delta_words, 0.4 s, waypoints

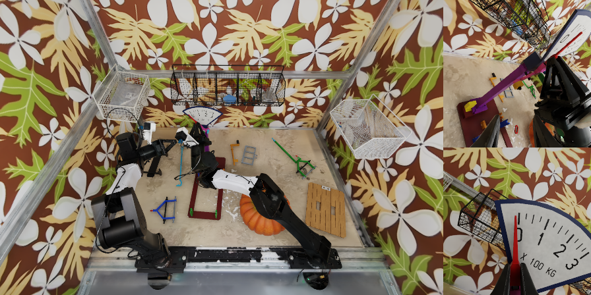R -104 557 566, -6 -36 93, 85 -51 -14, 11. L -212 613 520, 79 15 59, 50 -71 -49, 36. Camera 881, 0 78 63, 100 0 0

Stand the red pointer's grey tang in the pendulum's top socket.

R right 1 down 5 away 2 tipnear 2 tipright 2 close 11 L right 1 down 1 tipaway 0 open 1
